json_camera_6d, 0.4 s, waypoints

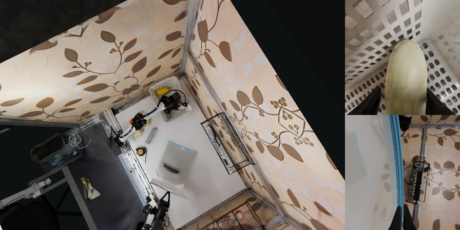R -28 496 1007, 38 -86 33, 9 -33 -94, 3. L 43 -89 1394, 39 9 92, -16 99 -3, 62. Camera 1404, 0 -11 -99
{"right": {"position": [-0.028, 0.496, 1.007], "rotation": [-0.920, -0.389, 0.051, 0.086, -0.325, -0.942], "gripper": 0.003}, "left": {"position": [0.043, -0.089, 1.394], "rotation": [0.906, 0.134, -0.401, -0.158, 0.987, -0.029], "gripper": 0.062}}

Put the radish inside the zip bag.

{"right": {"position": [-0.028, 0.496, 1.007], "rotation": [-0.921, -0.386, 0.050, 0.085, -0.325, -0.942], "gripper": 0.000}, "left": {"position": [0.042, -0.084, 1.397], "rotation": [0.915, 0.134, -0.380, -0.157, 0.987, -0.030], "gripper": 0.043}}
